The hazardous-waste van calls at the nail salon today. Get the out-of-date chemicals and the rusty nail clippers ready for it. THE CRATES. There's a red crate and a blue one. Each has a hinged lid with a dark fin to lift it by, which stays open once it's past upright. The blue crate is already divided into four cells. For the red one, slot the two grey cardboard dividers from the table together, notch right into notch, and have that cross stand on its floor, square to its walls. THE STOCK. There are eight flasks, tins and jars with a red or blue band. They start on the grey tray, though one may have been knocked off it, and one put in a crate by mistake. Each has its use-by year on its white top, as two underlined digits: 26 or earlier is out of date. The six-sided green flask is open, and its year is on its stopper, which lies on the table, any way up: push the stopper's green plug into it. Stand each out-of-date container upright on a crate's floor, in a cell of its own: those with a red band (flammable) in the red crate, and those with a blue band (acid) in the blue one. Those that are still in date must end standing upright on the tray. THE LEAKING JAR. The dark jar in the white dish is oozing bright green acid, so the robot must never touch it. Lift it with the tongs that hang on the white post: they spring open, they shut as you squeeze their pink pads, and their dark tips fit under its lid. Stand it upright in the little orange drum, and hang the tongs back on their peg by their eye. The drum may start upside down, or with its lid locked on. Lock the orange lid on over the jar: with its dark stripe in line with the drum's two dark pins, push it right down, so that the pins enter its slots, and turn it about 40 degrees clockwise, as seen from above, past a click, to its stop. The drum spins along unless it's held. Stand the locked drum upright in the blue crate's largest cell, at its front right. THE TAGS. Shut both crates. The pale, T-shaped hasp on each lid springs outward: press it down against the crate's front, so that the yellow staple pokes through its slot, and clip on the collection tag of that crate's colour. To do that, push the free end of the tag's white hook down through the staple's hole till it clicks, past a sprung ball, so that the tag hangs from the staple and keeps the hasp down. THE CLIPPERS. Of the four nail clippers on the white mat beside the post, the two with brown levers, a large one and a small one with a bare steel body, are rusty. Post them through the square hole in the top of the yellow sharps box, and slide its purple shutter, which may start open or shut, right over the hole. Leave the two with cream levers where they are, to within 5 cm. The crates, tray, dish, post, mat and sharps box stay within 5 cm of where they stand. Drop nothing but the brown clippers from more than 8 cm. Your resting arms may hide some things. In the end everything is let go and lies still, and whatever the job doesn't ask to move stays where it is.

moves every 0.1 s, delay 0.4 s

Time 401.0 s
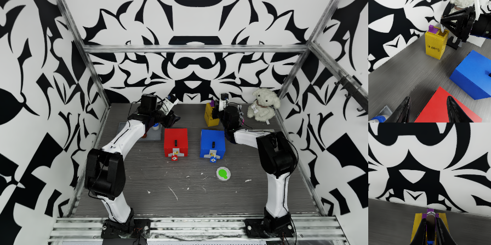C551 R543673432479511597598501521011 L489667399564552556566500425046

R501514498
R501513497
R501512497
R501511496
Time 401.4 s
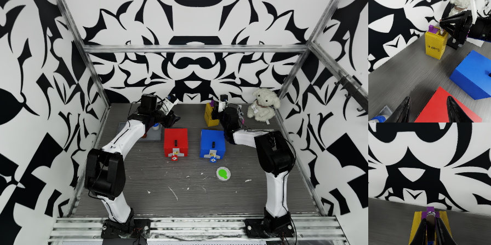C551 R543676433479511597598502521011 L489667399564552556566500425046

R501511496
R501511496
R501512496
R501510497
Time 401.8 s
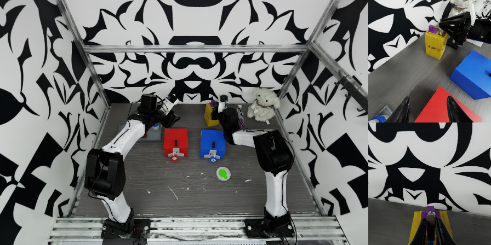C551 R543676433479510597598502521011 L489667399564552556566500425046

R501506499
hold
hold
hold
